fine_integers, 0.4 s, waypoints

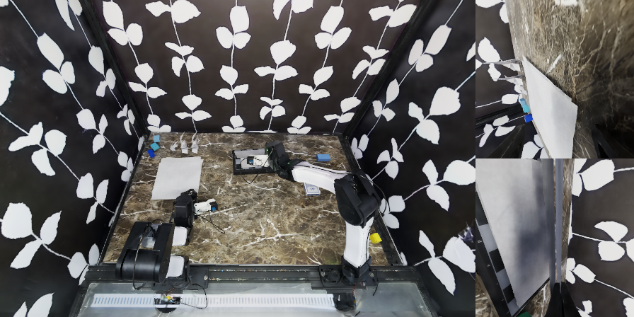R 489 -55 118, 81 8 -58, 58 2 82, 1. L 310 295 42, 86 3 -51, -51 0 -86, 67. Camera -134 115 885, 62 -2 -79, -2 -100 2
48925,-5495,11818,16176,17145,9220,111,30989,29479,4223,-15932,15752,-8784,6731

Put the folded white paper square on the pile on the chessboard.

49791,-7463,11987,15796,16285,8449,0,30989,29479,4222,-15932,15752,-8784,6746
